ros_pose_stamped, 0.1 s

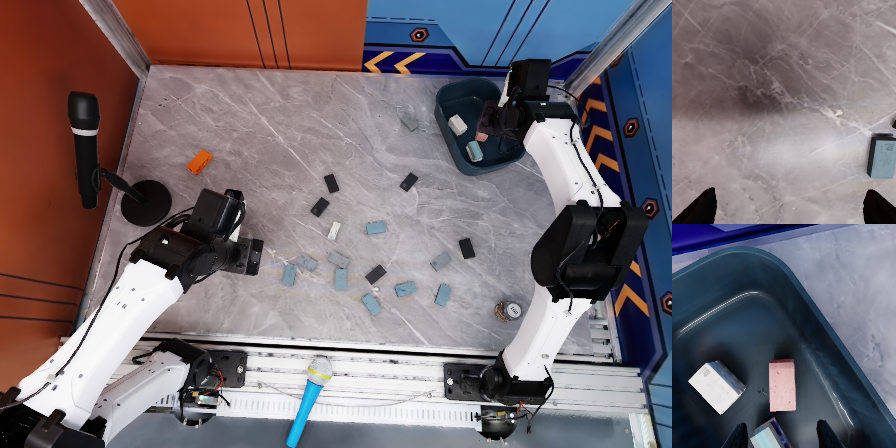R 565 -318 101, 55 -11 -83, -20 -98 -1, 42. L 231 232 102, 26 -4 -96, -13 -99 0, 86. Camera 67 18 818, 31 2 -95, 5 -100 0
right_pose: {position: {x: 0.5647, y: -0.3177, z: 0.1015}, orientation: {x: 0.952, y: -0.098, z: 0.290, w: 0.027}}
right_gripper: {position: 0.0424}
left_pose: {position: {x: 0.2311, y: 0.2317, z: 0.1016}, orientation: {x: 0.989, y: -0.065, z: 0.133, w: 0.009}}
left_gripper: {position: 0.0858}

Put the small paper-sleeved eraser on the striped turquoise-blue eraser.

right_pose: {position: {x: 0.5114, y: -0.2564, z: 0.1380}, orientation: {x: 0.954, y: -0.103, z: 0.282, w: 0.028}}
right_gripper: {position: 0.0427}
left_pose: {position: {x: 0.2310, y: 0.2316, z: 0.1015}, orientation: {x: 0.989, y: -0.065, z: 0.133, w: 0.009}}
left_gripper: {position: 0.0863}
